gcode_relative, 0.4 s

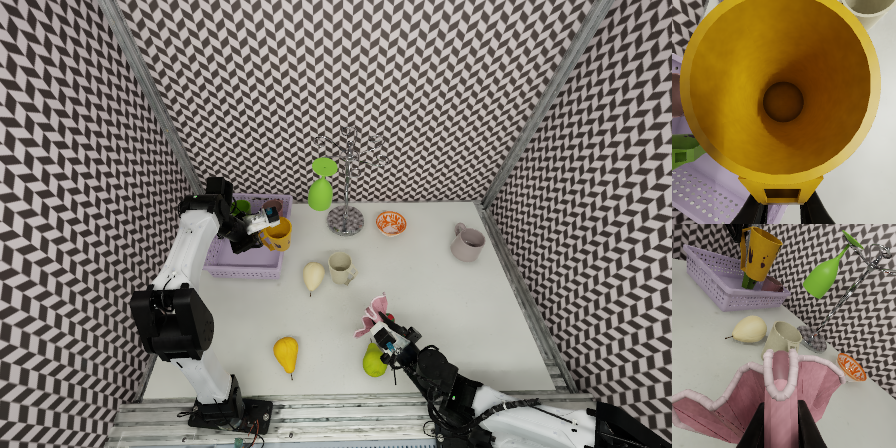R 214 -48 168, 79 59 -16, 59 -64 49, 18. L 398 307 201, 33 -30 -89, -86 -49 -15, 23. Camera -69 44 879, 63 5 -77, 9 -100 1

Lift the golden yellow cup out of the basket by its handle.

T1 G91 G1 X38.4 Y-8.4 Z12.3 A-5.0 B3.2 C16.5 S0.0
T2 G91 G1 X-33.6 Y-82.8 Z9.5 A6.3 B-7.1 C-26.1 S0.0
